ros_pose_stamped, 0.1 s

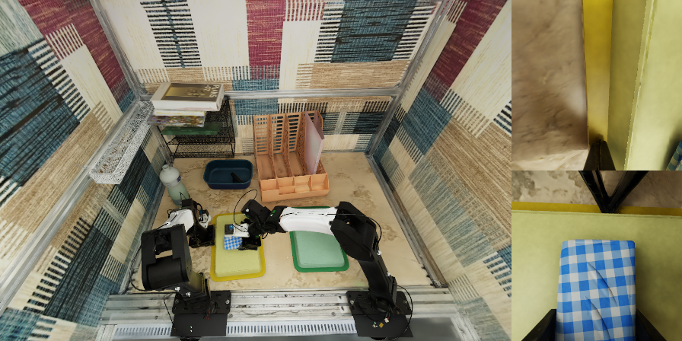R 209 179 45, -3 60 -80, 99 11 5, 59. L 209 302 17, 4 -28 -96, 9 -95 29, 0. Camera -160 91 882, 66 3 -75, 1 -100 -3
right_pose: {position: {x: 0.2090, y: 0.1793, z: 0.0448}, orientation: {x: -0.627, y: -0.711, z: -0.229, w: 0.222}}
right_gripper: {position: 0.0591}
left_pose: {position: {x: 0.2092, y: 0.3023, z: 0.0173}, orientation: {x: 0.988, y: 0.049, z: 0.014, w: 0.144}}
left_gripper: {position: 0.0000}

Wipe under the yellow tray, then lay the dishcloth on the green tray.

right_pose: {position: {x: 0.2350, y: 0.1641, z: 0.0315}, orientation: {x: -0.630, y: -0.724, z: -0.176, w: 0.219}}
right_gripper: {position: 0.0185}
left_pose: {position: {x: 0.2034, y: 0.3022, z: 0.0096}, orientation: {x: 0.988, y: 0.050, z: 0.002, w: 0.144}}
